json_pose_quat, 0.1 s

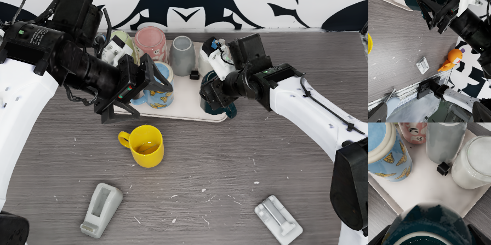R 470 -67 126, 47 39 -79, 63 -77 -1, 79. L 327 77 301, 2 -71 -71, 19 -69 70, 94. Camera 1 19 860, 45 -1 -89, -1 -100 0
{"right": {"position": [0.470, -0.067, 0.126], "rotation": [0.113, -0.892, -0.317, -0.301], "gripper": 0.079}, "left": {"position": [0.327, 0.077, 0.301], "rotation": [0.383, 0.919, 0.093, -0.027], "gripper": 0.094}}

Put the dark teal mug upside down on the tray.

{"right": {"rotation": [0.113, -0.893, -0.317, -0.300], "gripper": 0.063}}
